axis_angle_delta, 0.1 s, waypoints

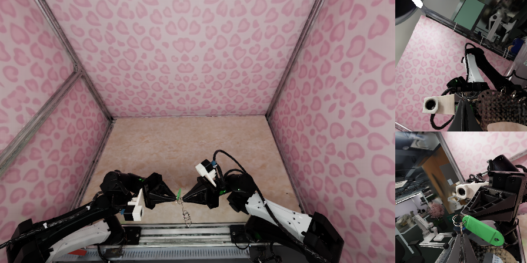R 55 -27 339, -38 89 24, 76 45 -47, 1. L 53 19 354, -39 -89 22, -48 -1 -88, 1. Camera -118 -65 885, 64 0 -77, -1 -100 -1

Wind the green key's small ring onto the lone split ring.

right position: -0.2 0.1 -0.8; rotation: -0.79 0.60 0.13 3.1; gripper: 0.0
left position: 0.1 0.0 -0.9; rotation: 0.60 0.76 0.24 1.6; gripper: 0.0
